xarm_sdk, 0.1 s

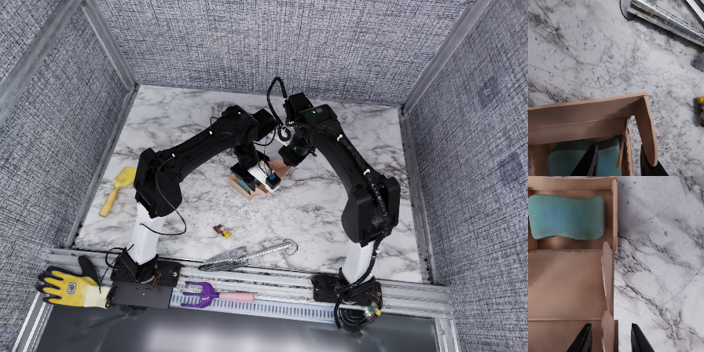R 352 -102 160, 12 17 -98, 80 -60 -1, 30. L 268 -7 135, -29 -26 -92, -74 67 4, 34. Camera -106 -50 915, 46 3 -89, 9 -100 2
right.set_servo_cartesian([352.3, -102.3, 159.5, -179.7, -12.1, 53.1])
right.set_gripper_position(278)
left.set_servo_cartesian([268.2, -6.6, 134.8, 177.5, -22.8, -131.2])
left.set_gripper_position(314)

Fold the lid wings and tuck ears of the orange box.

right.set_servo_cartesian([352.6, -103.1, 153.8, -178.8, -12.5, 52.9])
right.set_gripper_position(231)
left.set_servo_cartesian([267.3, -1.6, 118.5, 173.6, -22.3, -130.1])
left.set_gripper_position(269)
